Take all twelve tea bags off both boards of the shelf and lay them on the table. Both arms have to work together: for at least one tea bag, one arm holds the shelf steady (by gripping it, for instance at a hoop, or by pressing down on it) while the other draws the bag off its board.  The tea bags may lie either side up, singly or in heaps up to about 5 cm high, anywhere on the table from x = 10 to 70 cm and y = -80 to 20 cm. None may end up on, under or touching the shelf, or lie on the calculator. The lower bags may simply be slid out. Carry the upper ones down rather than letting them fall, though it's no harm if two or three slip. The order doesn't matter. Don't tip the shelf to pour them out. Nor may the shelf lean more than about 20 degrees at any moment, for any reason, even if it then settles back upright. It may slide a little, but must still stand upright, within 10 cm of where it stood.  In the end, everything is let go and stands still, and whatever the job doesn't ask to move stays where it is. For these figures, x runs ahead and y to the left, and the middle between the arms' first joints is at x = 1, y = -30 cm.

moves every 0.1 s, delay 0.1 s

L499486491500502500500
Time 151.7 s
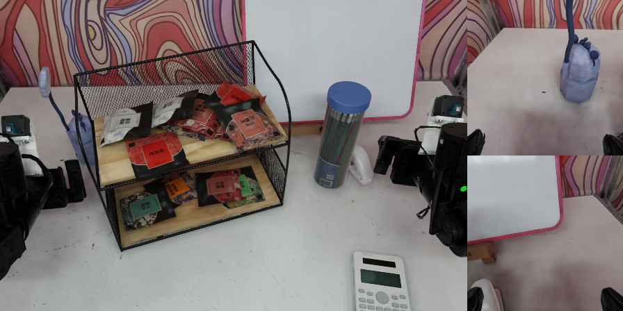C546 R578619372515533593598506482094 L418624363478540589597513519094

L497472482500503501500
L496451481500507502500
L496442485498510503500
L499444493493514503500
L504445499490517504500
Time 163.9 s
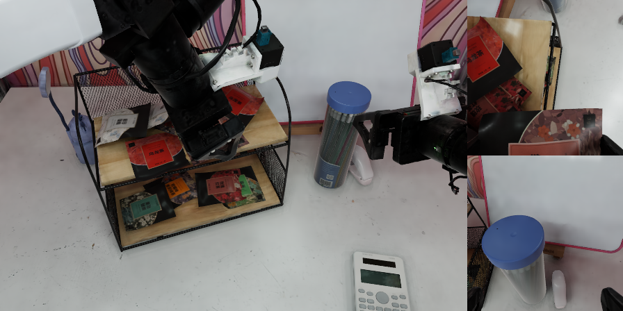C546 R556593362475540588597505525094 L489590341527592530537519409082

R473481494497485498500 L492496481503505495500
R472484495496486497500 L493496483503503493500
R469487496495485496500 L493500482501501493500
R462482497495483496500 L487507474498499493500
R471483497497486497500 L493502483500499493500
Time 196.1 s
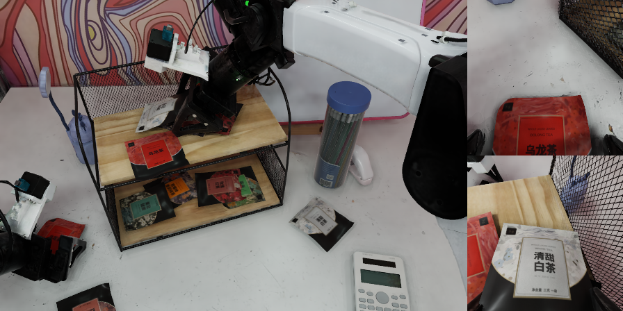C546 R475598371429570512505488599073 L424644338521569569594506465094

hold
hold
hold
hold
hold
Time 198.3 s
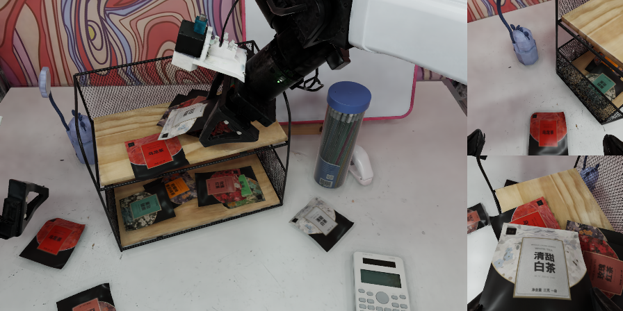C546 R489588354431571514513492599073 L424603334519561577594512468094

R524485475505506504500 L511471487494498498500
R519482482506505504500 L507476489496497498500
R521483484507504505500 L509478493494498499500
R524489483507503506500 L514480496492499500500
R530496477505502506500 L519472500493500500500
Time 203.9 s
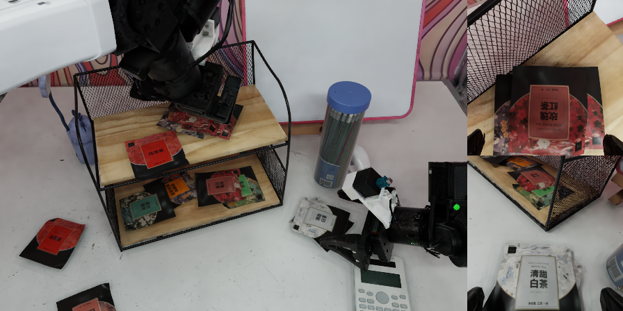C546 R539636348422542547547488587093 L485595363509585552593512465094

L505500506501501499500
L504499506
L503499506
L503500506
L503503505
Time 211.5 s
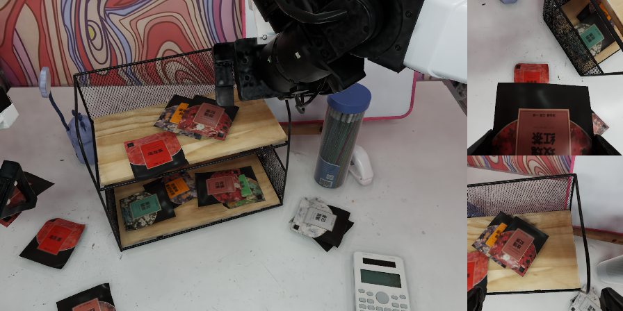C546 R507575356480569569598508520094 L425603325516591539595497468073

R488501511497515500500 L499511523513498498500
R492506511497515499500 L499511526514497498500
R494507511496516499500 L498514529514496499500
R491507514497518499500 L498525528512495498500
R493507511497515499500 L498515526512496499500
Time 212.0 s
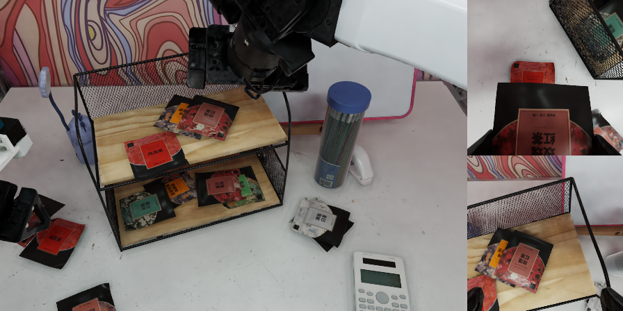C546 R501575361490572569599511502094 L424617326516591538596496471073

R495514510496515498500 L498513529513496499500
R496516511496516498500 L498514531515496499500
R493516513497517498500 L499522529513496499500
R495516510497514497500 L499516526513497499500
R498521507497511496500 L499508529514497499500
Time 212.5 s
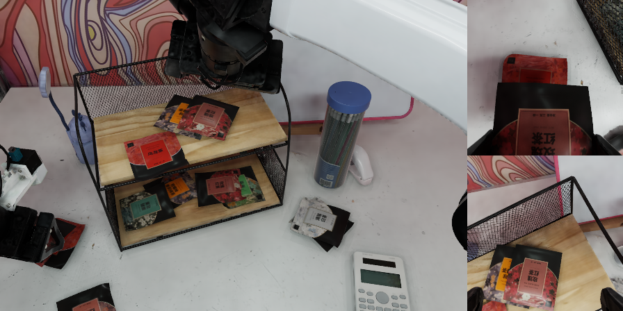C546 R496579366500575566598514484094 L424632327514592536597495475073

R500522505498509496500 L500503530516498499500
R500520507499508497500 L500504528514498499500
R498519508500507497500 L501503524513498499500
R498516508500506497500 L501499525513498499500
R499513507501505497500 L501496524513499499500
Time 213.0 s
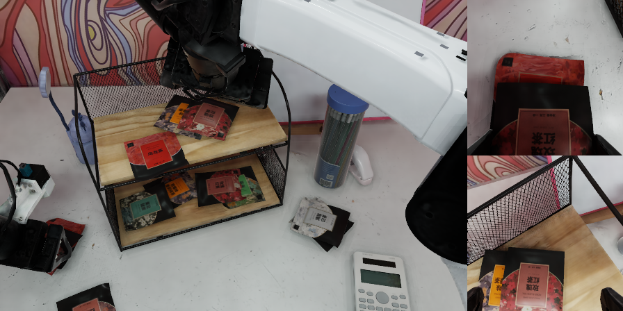C546 R495587368506578563596513475094 L423640329513592538597496476073

R499510507501504497500 L501495523512499498500
R500509507501504497500 L502495521512499498500
R499511507501504497500 L503497518510499498500
R500512507501504496500 L503500515509499498500
R501510506501503496500 L504499513507499498500
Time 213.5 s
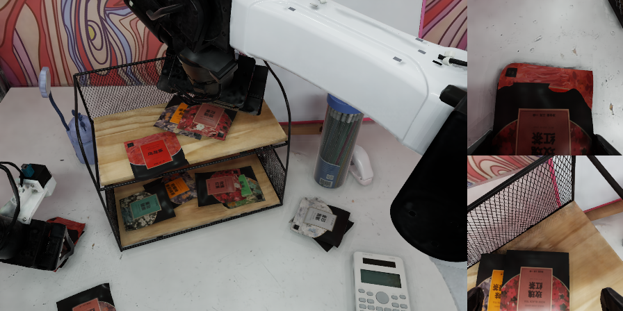C546 R494590369507578562595514471094 L423642332512590543597498477073

R501507506501503496500 L504498510506499497500
R501504505502502496500 L504498508505499497500
R501503505502502496500 L503497507505499498500
R503504504501502496500 L504497507505499498500
R503504504501502496500 L504497507505499498500
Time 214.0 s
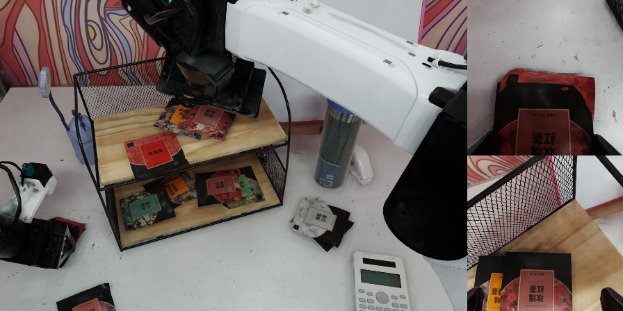C546 R494591369508578562594514470094 L423643333512589544597498476073

R503504503501501496500 L503497507505499498500
R502503501501501497500 L503497507505499498500
R502501500 L503497507505499498500
L504497507505499498500
L503497507505499498500
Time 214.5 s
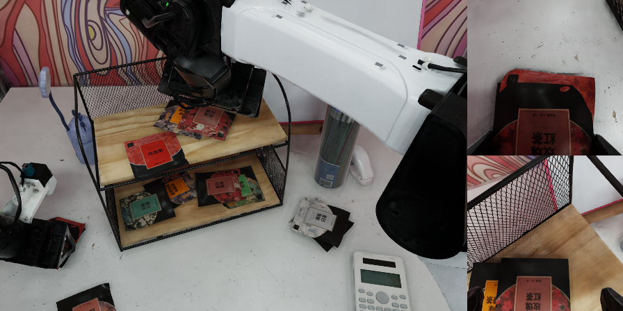C546 R495591371512577563594511468094 L423643334512589545597498477073

R499501499 L503497507505499498500
R499501499 L503496507505499498500
R499501499 L504496507505499498500
R499501499 L504497507505499498500
L503497507505499498500
L503496507505499498500
L503496507504499498500
L503496507504499498500
R497503500 L503496507504499498522
R495505500 L503496507505499498522
R500500500 L500500500500500500515
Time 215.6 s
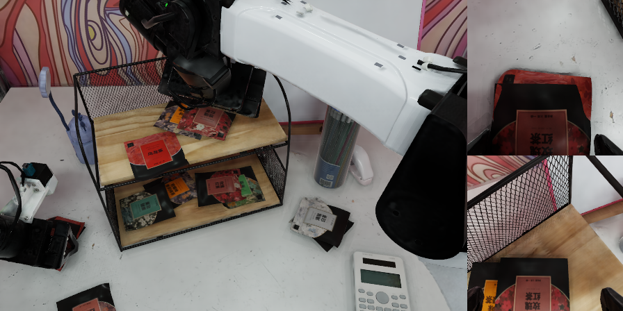C546 R494592370512577563594511469094 L423643334514588545597497476086

R500500500 L500500500500500500500
R501497500
R501497501 L501495505503500499500
R501497501 L502495505503500499500
R501497500 L502495505503500499500
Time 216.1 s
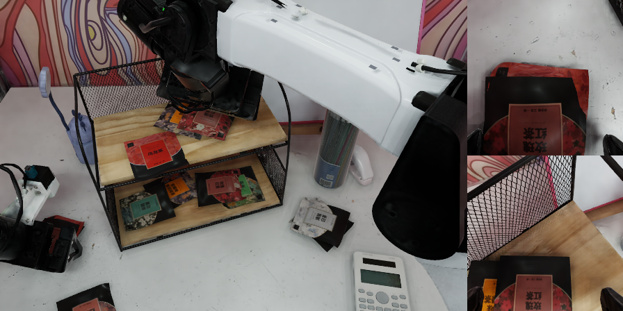C546 R494593370512577562594510469094 L423644333513589543597498475094

R501497501 L502495505503499498500
R498496500 L502495505503499498500
R495496499 L502495505503499498500
R493495499 L502495505503500498500
R493497498 L502495505503500498500
R496499498 L502495505503499498500
L501495505503499499500
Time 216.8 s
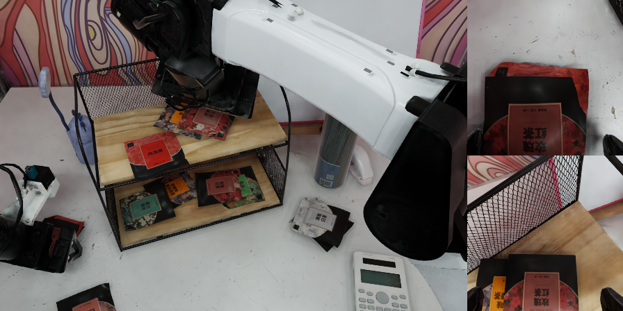C546 R492592370511577563594511469094 L423644333513589543597498475094

L501495505503499499500
L501495505503499499500
R499498501 L501495505503499499500
L501496505503499499500
L501496505503499499500
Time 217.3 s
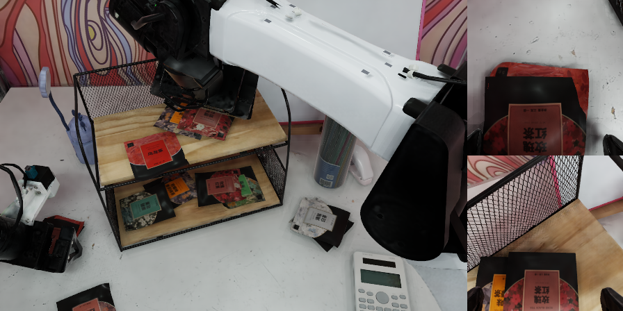C546 R492592370512577562594511469094 L423644333513589543597498475094

L501496505
L501496504
L501496504
L501496504
L501497504
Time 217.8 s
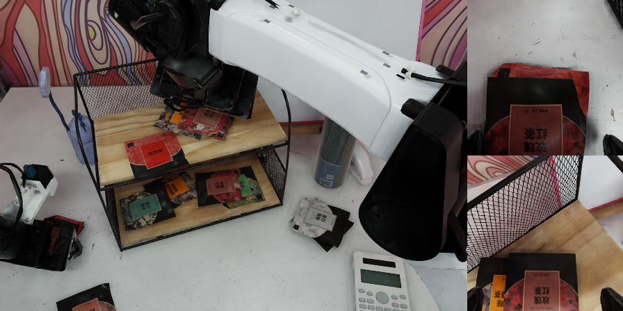C546 R492591370512577562594511469094 L423643333513589544597497477094

L501498502
L501499501
hold
hold
hold
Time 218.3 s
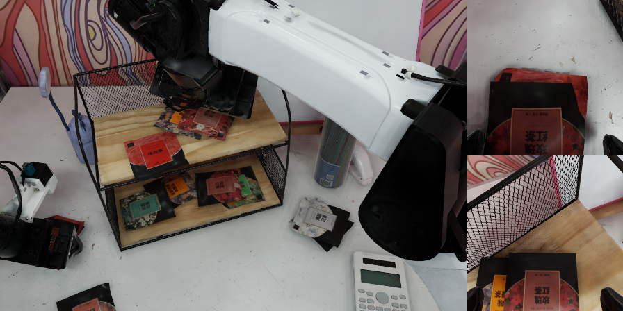C546 R492591370512577563594511469094 L423643334513588545597498477094

R500503501
R500506501
R500509502
R500512502
R499509503
R499506504
R499504504
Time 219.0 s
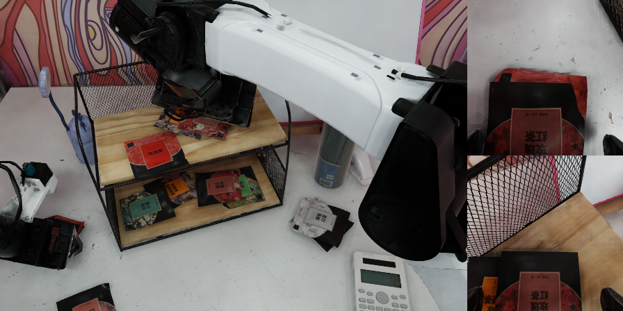C546 R492596370513578561594509468094 L423643334513588545597498476094

R500506503
R501504503
R501501504
R501500504502500503500
R501500504502500502500
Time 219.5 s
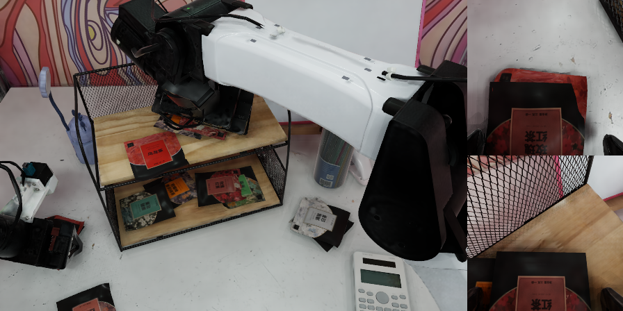C546 R491600371514578562594508468094 L423643334513588545597498476094

R501502503
R501505502
R500500500500500500500
R500500500500500500500
hold
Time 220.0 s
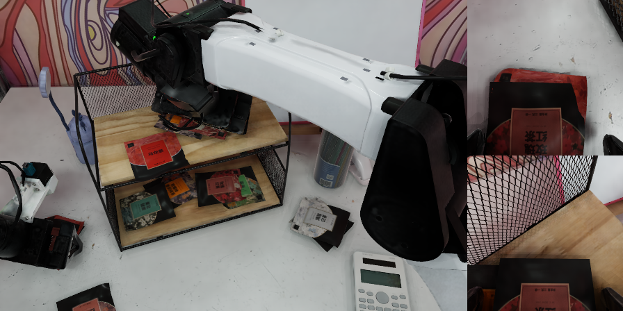C546 R491600372514576564594509468094 L423643334513588545597498476094

hold
hold
R501501500500500500474
R501501500500500500474
R501501500500500500485
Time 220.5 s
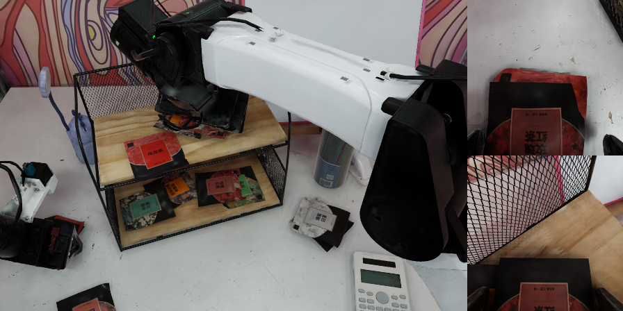C546 R491600372514576564594509468078 L423643334513588545597498476094

R501501500499500500494
R501501500499500500495
R501501500500500500495
R500501500500500500505
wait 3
R501494499
R501488497
R502478495 L499490498
R503468493 L499479496
R509464483498500500500 L498460494
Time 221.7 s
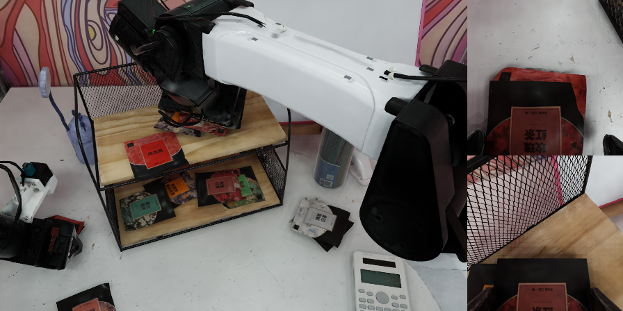C546 R491596372514575564594510468073 L423642333513588545597498476094

R516467472496501499500 L497445495501501500500
R521481464493501498500 L497442496501501499500
R523484461494501499500 L499449493500502498500
R525482461496501502500 L501458489498503497500
R518481471498501504500 L502471489497503497500
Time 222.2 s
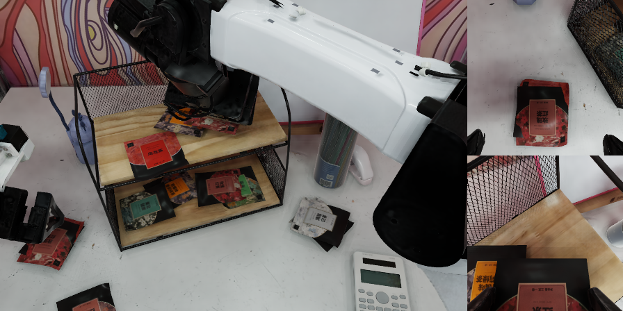C546 R497591363518578559594504466073 L422621334513585551597500475094

R516486473498501505500 L504468492498503498500
R516493473497501504500 L505463495500503498500
R520499467496501503500 L504454498502503498500
R514494474498500505500 L504460499502503498500
R516493475498501506500 L505462498502503498500
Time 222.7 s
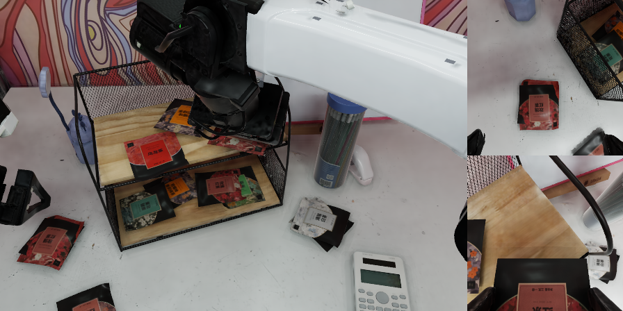C546 R505592353520581555593501464073 L423609332516584551596499472094

R519496475498501507500 L507462497501503498500
R525502471496502505500 L509456499502503498500
R520499476497501505500 L508461501503502498500
R521500483497502506500 L512464503502502498500
R525505486497502506500 L518467504500503498500
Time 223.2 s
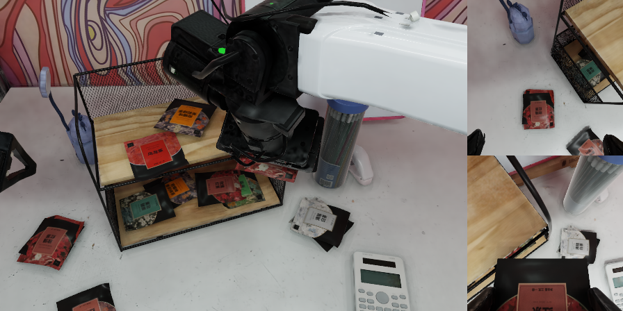C546 R515594342520584550593500462073 L424592333518581556595500469094

R533510485495503505500 L521461507501503498500
R526505490496502505500 L515469507
R525505497498501505500 L517476510
R526508502498500504500 L522481513497498499500
R533514503497500503500 L529478519498499500500
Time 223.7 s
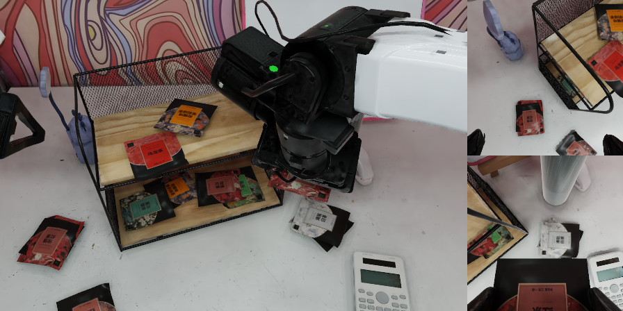C546 R526600338521588544591500458073 L432580336523579557593499463094

R525508504498499503500 L520481516499497500500
R522508505501497503500 L521486518499496501500
R522509508502495503500 L524490520498495502500
R528514509502495502500 L533491524498497502500
R522508510503496502500 L524493521499496502500
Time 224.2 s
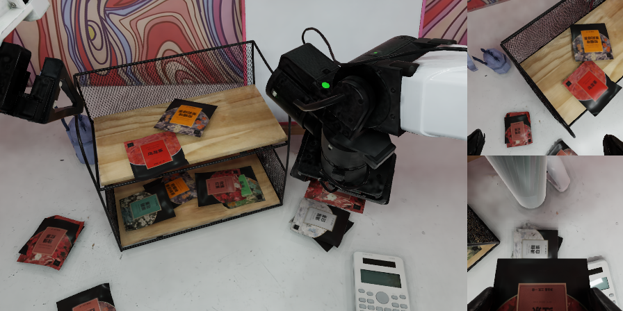C546 R540608339522589540590497456073 L445574342525580555591499460094

R520507510505494502500 L522495521499494502500
R521509510507493502500 L524495523499494502500
R528513509507493501500 L533495527500495503500
R522507510507494501500 L525498523500495502500
R519506512508493501500 L523506522499493502500
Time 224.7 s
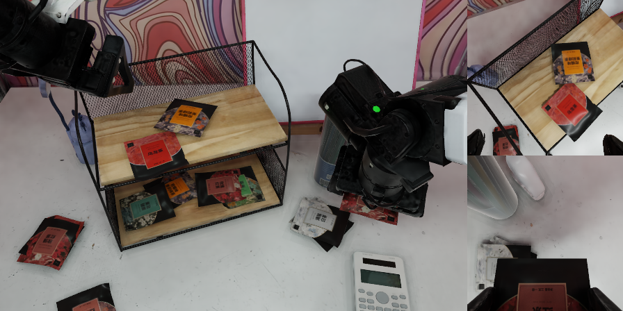C546 R552616340523588541590496457073 L457572349524581553591500459094

R520507513509492501500 L524509523500492502500
R526511511509492500500 L531512527501492502500
R521506511508494500500 L526510524501493501500
R517507512509493501500 L524512526503492501500
R517510513509493501500 L524512528504491500500
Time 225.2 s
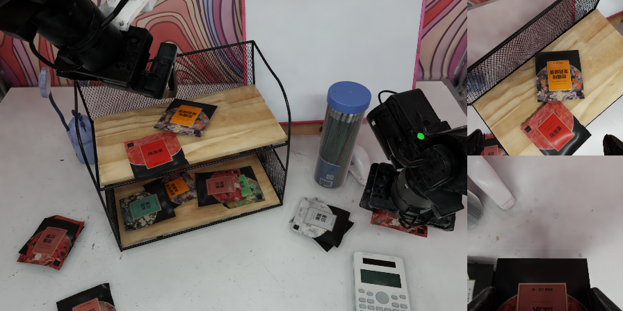C546 R565624341525586545591495459073 L469579355519585550592502462094

R521515511509494501500 L529515530504492500500
R517510512508494500500 L525513528503493500500
R507508514509493501500 L518514525504493500500
R500507515508494502500 L512512521505494499500
R499510513507495502500 L510512519505494499500
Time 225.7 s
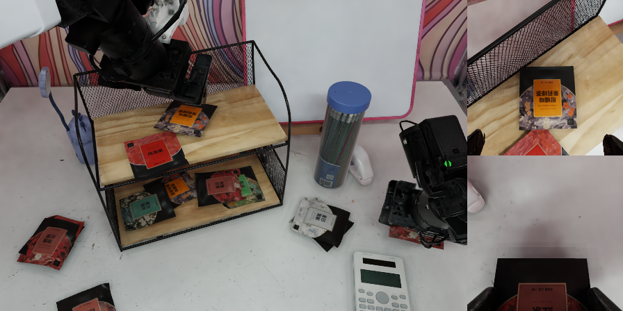C546 R574632341525584549592496461073 L477586361515585550594503466094

R499511511505496502500 L509516516503495500500
R499508510505497502500 L509518515502496501500
R499505510505497502500 L508517513501497501500
R499503509505497501500 L507515512501497501500
R499503508504497501500 L506514511501497501500
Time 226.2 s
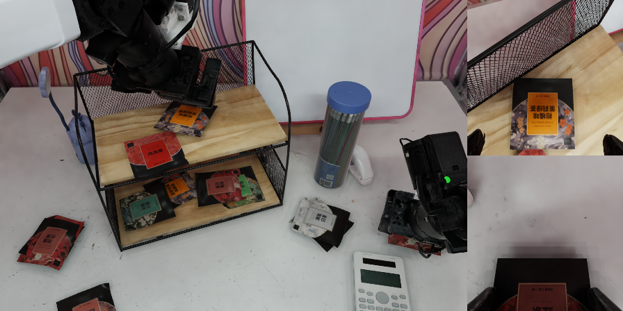C546 R575638342524583551593496463073 L480590364515584552595503468094

R499504507504497501500 L506514510501497501500
R499504507504498502500 L506515510501497501500
R498502506503498502500 L505513509501497501500
R497499507503498502500 L504511508501497501500
R497497507503497502500 L503508507501497501500
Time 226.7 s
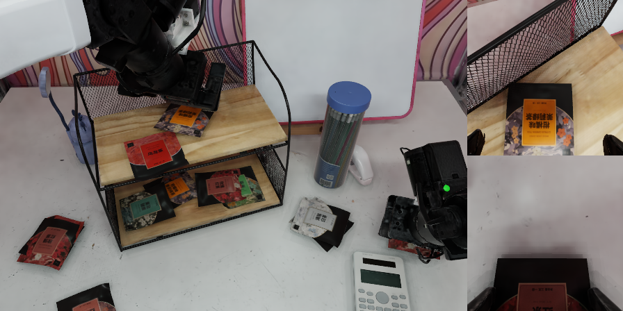C546 R576641342524582552593497463073 L481593366515584553595503469094

R497497506503498501500 L502507506501497501500
R497497505503498501500 L502508506501497501500
R497497504502498501500 L502508506501497501500
R497498503 L502507505
R498498502 L501505504
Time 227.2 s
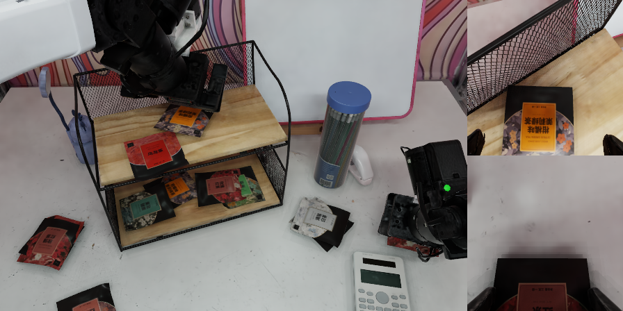C546 R576641343523581553593498464073 L482594367514583553595503470094

R499498502 L500501502
hold
hold
hold
hold
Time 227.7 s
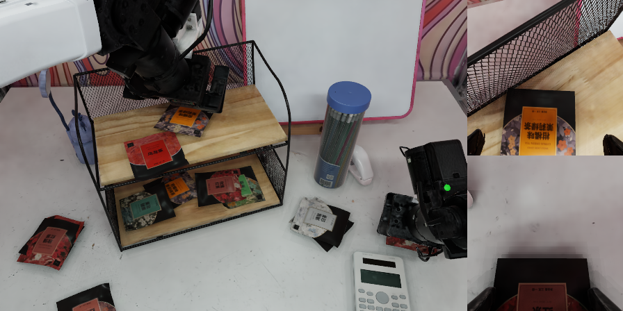C546 R575641344522581554594498465073 L482595368513583554596504472094

R500499501501500500522 L499502500
R500499501501500500522 L497505500
R500499500500500500515 L496507500
L495506501
L495502502
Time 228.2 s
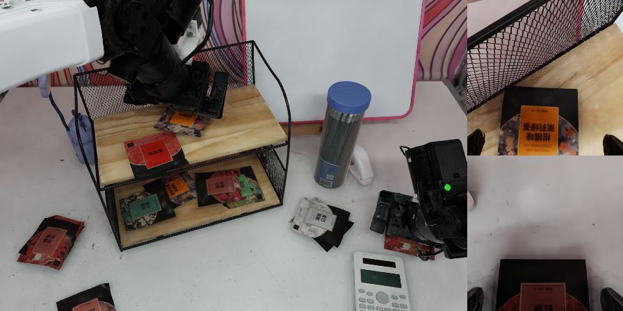C546 R575640344522581555594499465094 L482598367512584553596504472094

L497501503
L498501503
L498502503
L498502504
L498501504
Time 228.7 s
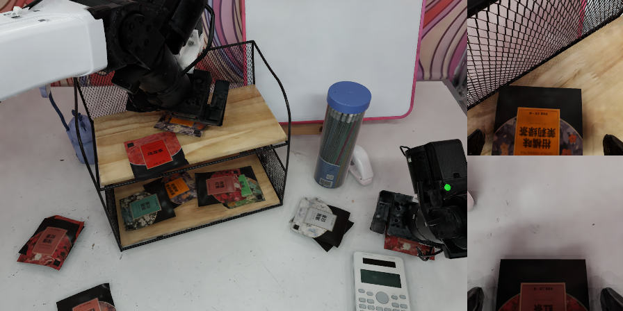C546 R575640344522581554594499465094 L482601367512584553596504472094

L498501504
L498503504
L497506504
L497507504
L497505504
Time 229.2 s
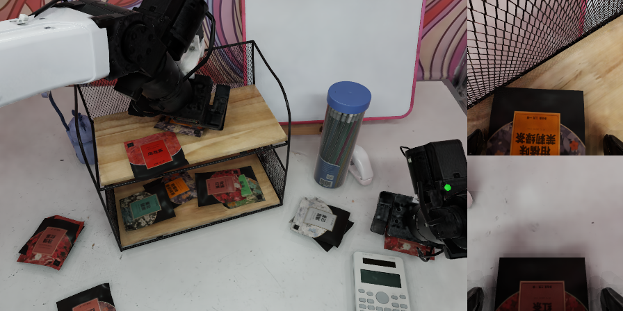C546 R575641343522581554594498465094 L482603368512583554596504472094

L497503504
L497502503
L496502502
L496502501
L497502501
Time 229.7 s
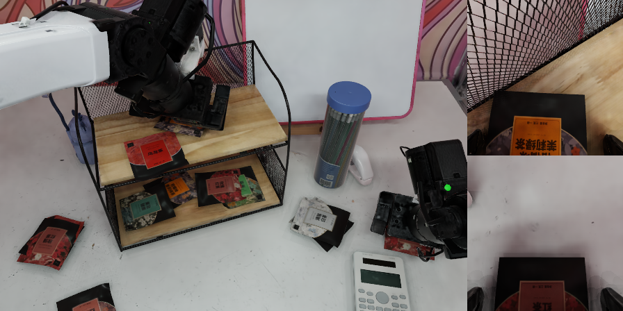C546 R575641343522581554594498465094 L482603369513583555596504472094

L499502500
L500502499
L500502499
L500502499
L500502499
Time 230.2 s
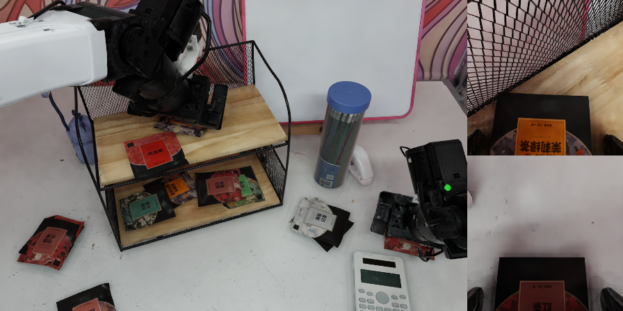C546 R575641343522581554594498465094 L481603369513583555596503471094

L500502499
L500502499
L500502499
L500502499
L500502499
L499502499
L499502499
L499502499
L499502499
L499502499
R500500500 L500500500
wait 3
L500500500500500500474
L500500500500500500474
L500500500500500500485
L500500499500500500494
L500500499500500500494
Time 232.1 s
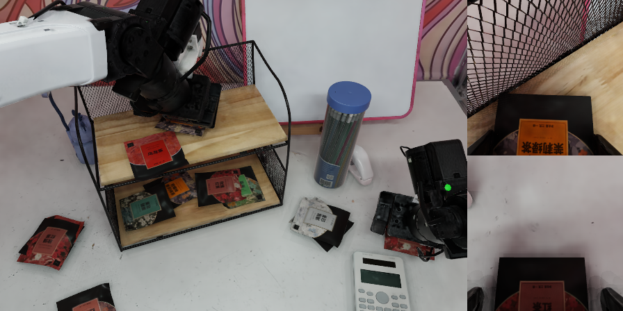C546 R575641343522581554594498465094 L481603369513583555596504471074

L500500499500500500494
L500500499500500500504
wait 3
R499489498 L500494498
R499479496 L499487497
R494462494499499500500 L499477495
R490452493497498500500 L498467493
R480459490494496500500 L498460486502498499500
R472471486491494499500 L498458480504496498500
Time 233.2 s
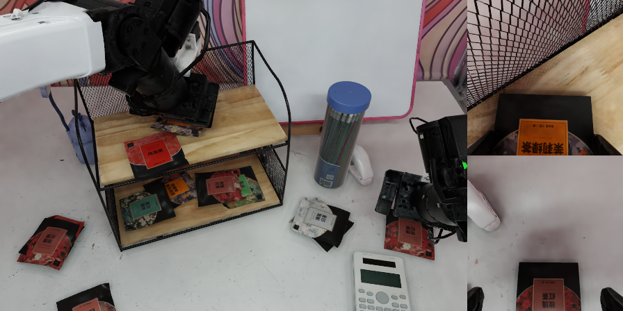C546 R573626346520578559594502467094 L480602367512585551596504471074

R468485482487493498500 L496457472505495497500
R479494482488495498500 L497457476507495496500
R479492486490496497500 L494465471508493496500
R475491487490495497500 L492477467507491497500
R466486490491493498500 L491486460506490498500
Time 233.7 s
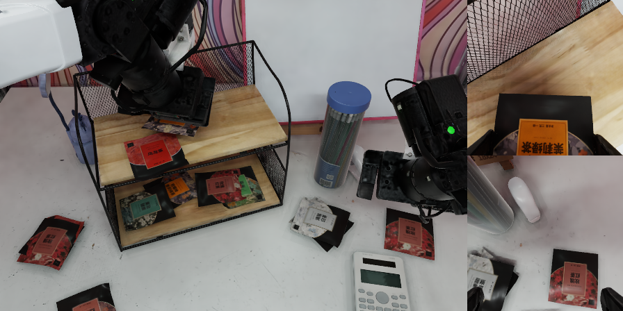C546 R561616344512582556597501477094 L479595357510586551597504474074

R474490492492496498500 L494483471507491497500
R476492491492497497500 L493482473508490496500
R474493489491496496500 L492484472509489495500
R467489490491494496500 L491489465508489495500
R476491492493496497500 L494485474508490495500
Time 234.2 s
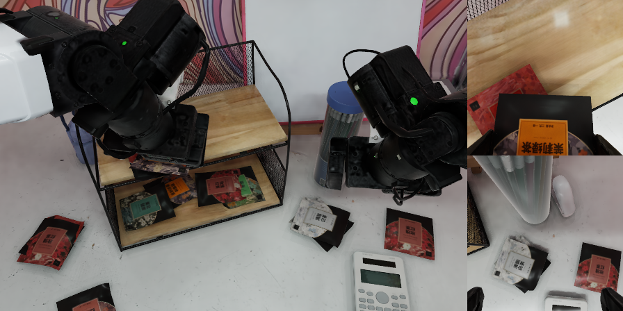C546 R547608343505584553599501488094 L477598341505586550598505481074

R477492492493498496500 L493485476509489494500
R475492490493498496500 L491489474510488493500
R467488490493497496500 L488495466509488494500
R475492492495498496500 L491490476510489493500
R477492492496499495500 L488492481510488493500
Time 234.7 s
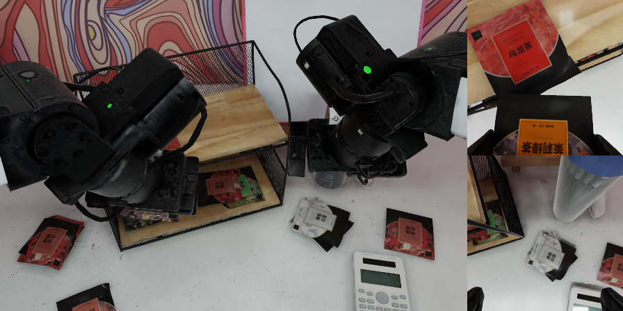C546 R533600343500586551600502497094 L474601326503585552599504488074

R476493492496498495500 L483499481509488494500
R468489493497497495500 L480505476508488495500
R476492495498498495500 L485498483508490494500
R477494496498498495500 L485498489507489494500
R475496498499496494500 L482501492506489494500
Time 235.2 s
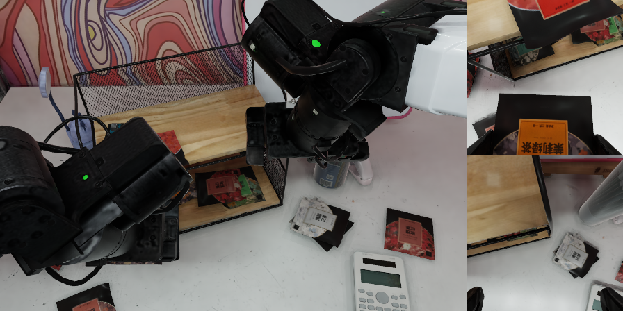C546 R520594342497586550600502503094 L469607316499584554600503497074

R466493499500494494500 L479508490505490495500
R473496499500495495500 L484503492506492496500
R473498500499495495500 L486503495506493495500
R472498502499495494500 L485505497505493495500
R464497504500493494500 L480511496505492495500
